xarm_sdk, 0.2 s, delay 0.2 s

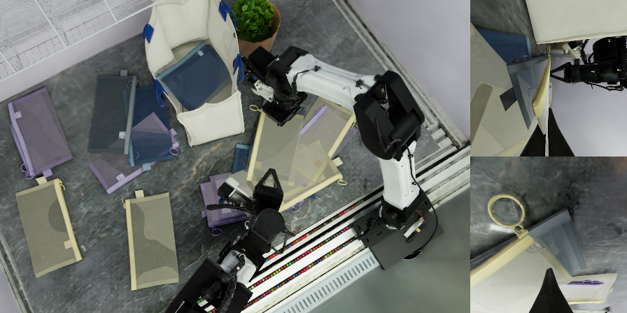R 355 -210 27, -11 -4 -99, 27 -96 1, 0. L 233 -91 67, 69 -65 -33, 23 -23 94, 3. Camera 102 87 1010, 22 -13 -97, -51 -86 0
right.set_servo_cartesian([355.2, -210.5, 26.6, 179.3, 6.9, 15.5])
right.set_gripper_position(0)
left.set_servo_cartesian([232.7, -91.0, 67.3, 109.2, -0.4, 46.5])
left.set_gripper_position(27)

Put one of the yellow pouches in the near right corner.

right.set_servo_cartesian([348.6, -210.8, 66.4, 179.8, 8.0, 15.8])
left.set_servo_cartesian([231.9, -91.6, 103.7, 103.4, -0.6, 46.5])
left.set_gripper_position(0)
